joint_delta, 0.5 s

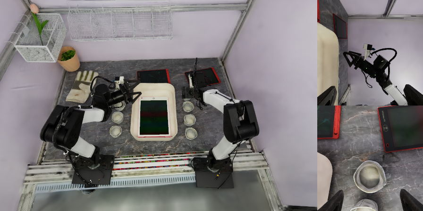R joints 16 95 57 -15 5 6, 406 -204 92, 59 8 -80, 13 -99 0, 84. L joints -15 86 28 57 44 -89, 333 91 212, 50 -87 -1, 2 -1 100, 91. Camera -171 -7 916, 50 -1 -87, 2 -100 2

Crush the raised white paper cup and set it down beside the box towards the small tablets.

R499496501497494497501 L500500500500500500501
